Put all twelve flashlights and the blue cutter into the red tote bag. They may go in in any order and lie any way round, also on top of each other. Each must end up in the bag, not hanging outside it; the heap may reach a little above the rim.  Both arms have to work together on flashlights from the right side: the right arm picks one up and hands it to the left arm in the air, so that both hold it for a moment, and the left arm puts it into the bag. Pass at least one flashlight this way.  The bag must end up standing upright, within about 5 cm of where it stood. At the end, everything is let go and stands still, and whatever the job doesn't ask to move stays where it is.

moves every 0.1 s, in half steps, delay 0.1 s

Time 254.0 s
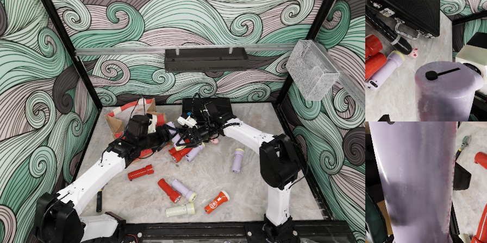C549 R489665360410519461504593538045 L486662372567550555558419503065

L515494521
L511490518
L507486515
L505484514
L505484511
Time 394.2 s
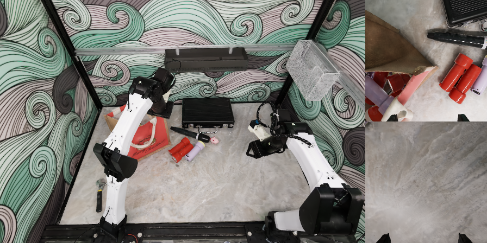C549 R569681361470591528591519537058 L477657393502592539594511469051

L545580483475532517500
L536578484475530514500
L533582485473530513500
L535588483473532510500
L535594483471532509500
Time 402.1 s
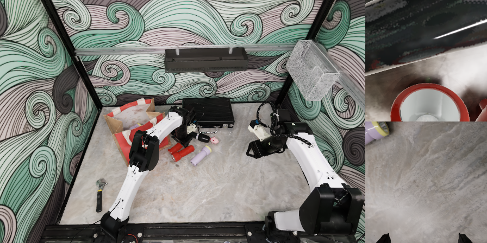C549 R569681361470591528591519537058 L493718397501600504573502432045

L500498500500500500473
L500464500
L500428500
L492382491506490499490
L482354477508482499490
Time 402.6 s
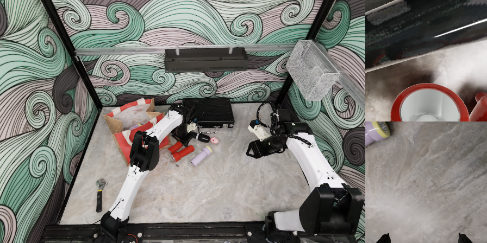C549 R569681361470591528591519537058 L494711399502600506574502433045

L464344454509466502490
L472362464510472500490
L470342466520464497490
L463350466522458497490
L454354461522450497490
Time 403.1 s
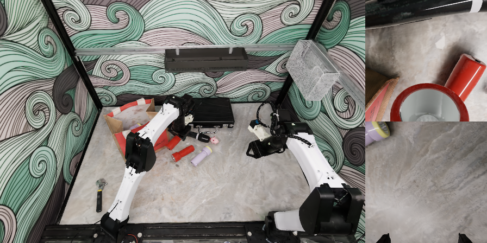C549 R569681361470591528591519537058 L489690392499600509587505450045

L446358458525446496490
L444366459525444496490
L440380461525444496490
L439390465526444495490
L435400467526444495490
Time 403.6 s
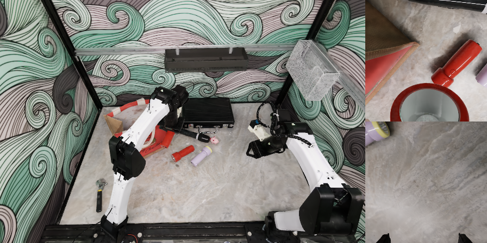C549 R569681361470591528591519537058 L481673385496598519597508478045

L433402473528444493490
L434406479529444491490
L429412482529442491490
L423418486529442491490
L424422489528442488490
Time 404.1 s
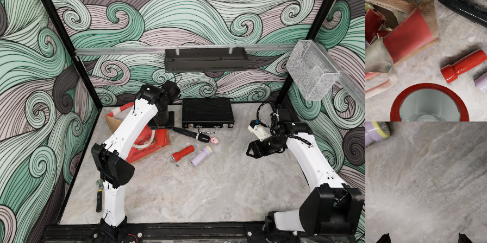C549 R569681361470591528591519537058 L470659380492595530599504514045

L427426491528442488490
L429428492529442487490
L432432495529444487490
L435434494529446487490
L451444499524462491490
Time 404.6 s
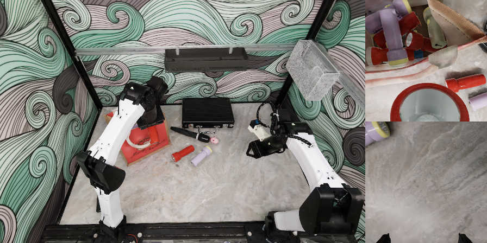C549 R569681361470591528591519537058 L459652380488592537589494544045

L467456498519476494490
L480464497515488496490
L484466498514492498490
L484466498513494499490
L484466498513494499490
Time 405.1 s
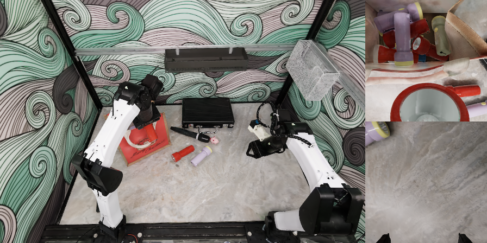C549 R569681361470591528591519537058 L458651380487592538586492550045

L485468497513496499490
L490472497511498498490
L494480501508500499490
L499494504
L504504508
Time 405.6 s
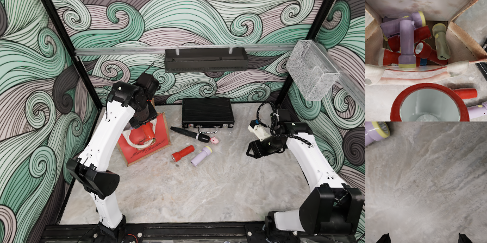C549 R569681361470591528591519537058 L456646379486589543585489551045

L504506508
L505506506
L504506505
L503508502
L503508502
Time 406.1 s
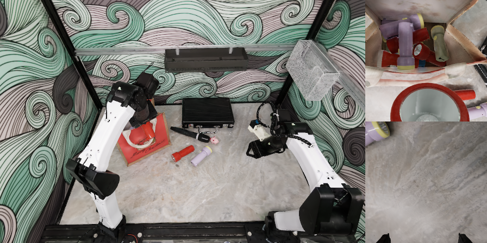C549 R569681361470591528591519537058 L456645379487589544585488551045

L503508502
L502508501
L502508501
L484506525500496500490
L465504548506492499490
L455500561510490497490
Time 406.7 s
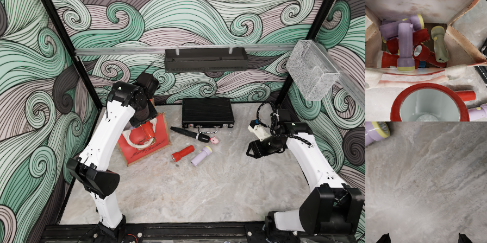C549 R569681361470591528591519537058 L453647382485589543584488553045

L454494570515488493490
L458492574519490491490
L464492573517492490490
L467504575518490489490
L470514578521490485490
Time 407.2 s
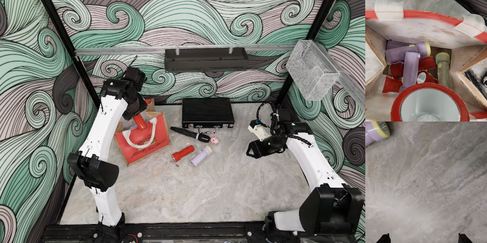C549 R569681361470591528591519537058 L442648395482586548578483561045

L476518574521488485490
L483540567520486483490
L491550563524484478490
L498556553524484478490
L513542539527482473490
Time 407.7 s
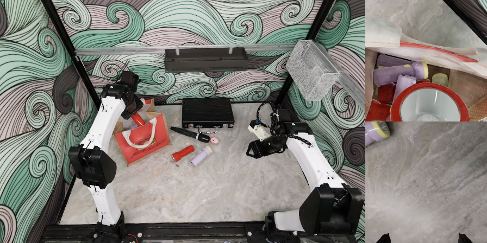C549 R569681361470591528591519537058 L436664405481586548570477568045

L524522532534480470490
L531512522532482469490
L535516516528480466490
L541524512524480461490
L541526505518482461490
